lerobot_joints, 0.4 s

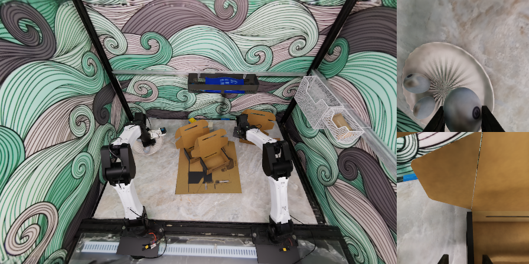R joints 14 131 101 -23 17 20, 572 -214 61, 63 -14 -76, -21 -98 1, 39. L joints 8 112 89 -46 6 71, 453 349 97, 37 -6 -93, -84 -45 -31, 40. Camera -139 30 882, 65 4 -76, 5 -100 -1
{"right_j1.pos": 13.8, "right_j2.pos": 131.1, "right_j3.pos": 101.0, "right_j4.pos": -22.9, "right_j5.pos": 16.8, "right_j6.pos": 20.2, "right_grip.pos": 42, "left_j1.pos": 8.3, "left_j2.pos": 112.0, "left_j3.pos": 88.6, "left_j4.pos": -45.6, "left_j5.pos": 6.2, "left_j6.pos": 70.8, "left_grip.pos": 43}

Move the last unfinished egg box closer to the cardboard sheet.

{"right_j1.pos": 13.3, "right_j2.pos": 131.8, "right_j3.pos": 101.3, "right_j4.pos": -21.3, "right_j5.pos": 16.9, "right_j6.pos": 19.3, "right_grip.pos": 14, "left_j1.pos": 6.3, "left_j2.pos": 97.5, "left_j3.pos": 77.0, "left_j4.pos": -41.4, "left_j5.pos": 11.1, "left_j6.pos": 79.0, "left_grip.pos": 38}
